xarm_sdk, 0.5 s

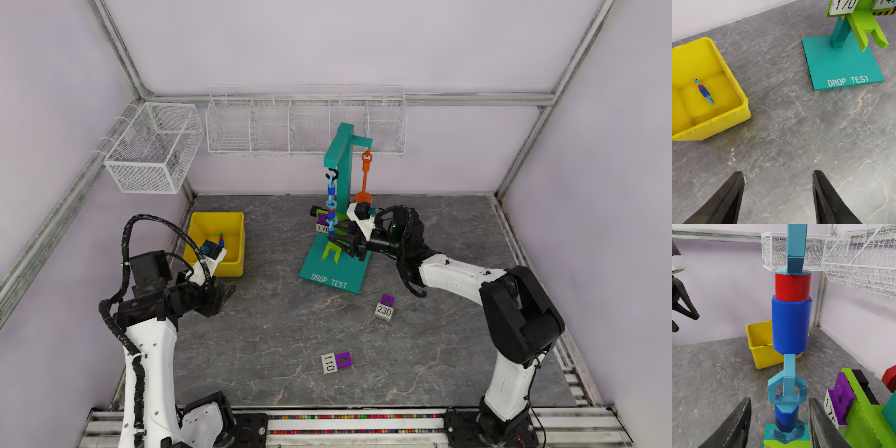R 400 47 231, 31 95 -8, 95 -31 1, 41. L 268 315 205, 64 -30 -70, -44 -90 -2, 52. Camera -102 56 877, 63 -1 -77, -1 -100 1
right.set_servo_cartesian([400.5, 47.5, 231.2, 175.2, -85.3, 76.6])
right.set_gripper_position(378)
left.set_servo_cartesian([267.5, 314.7, 205.0, -178.5, -45.2, -27.4])
left.set_gripper_position(481)

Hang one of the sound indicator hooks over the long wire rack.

right.set_servo_cartesian([407.2, 50.2, 225.4, 184.4, -84.6, 67.3])
right.set_gripper_position(385)
left.set_servo_cartesian([267.5, 314.5, 205.1, -178.5, -45.2, -27.3])
left.set_gripper_position(475)
